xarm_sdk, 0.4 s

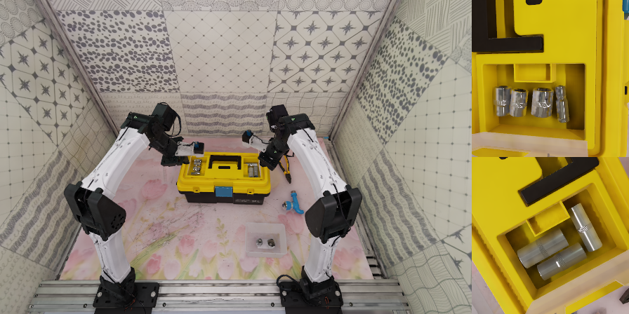R 368 -154 240, 19 29 -94, 86 -51 2, 0. L 379 126 239, 18 -37 -91, -97 6 -22, 0. Camera -140 -52 873, 65 -1 -76, 0 -100 0
right.set_servo_cartesian([368.1, -154.4, 239.8, 179.0, -20.6, 59.8])
right.set_gripper_position(0)
left.set_servo_cartesian([378.8, 125.8, 238.6, -166.3, -20.4, -98.4])
left.set_gripper_position(0)

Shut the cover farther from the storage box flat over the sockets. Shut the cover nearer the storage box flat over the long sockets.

right.set_servo_cartesian([374.7, -123.5, 220.6, 179.1, -21.4, 58.1])
left.set_servo_cartesian([382.2, 98.0, 219.2, -165.9, -19.9, -96.6])
